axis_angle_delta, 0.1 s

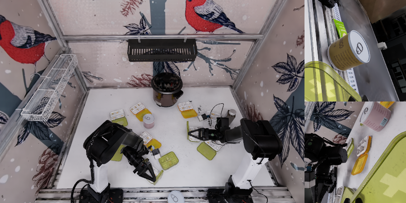R 298 -153 84, 12 99 -10, 46 -14 -88, 5. L 65 57 82, -68 -70 -19, -48 24 84, 6. Camera -133 59 872, 65 0 -76, 0 -100 -1

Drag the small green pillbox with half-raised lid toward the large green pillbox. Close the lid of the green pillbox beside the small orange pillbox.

right position: -0.2 0.1 0.1; rotation: 0.69 -0.07 0.72 0.6; gripper: 0.2
left position: 0.0 0.0 0.0; gripper: 0.2
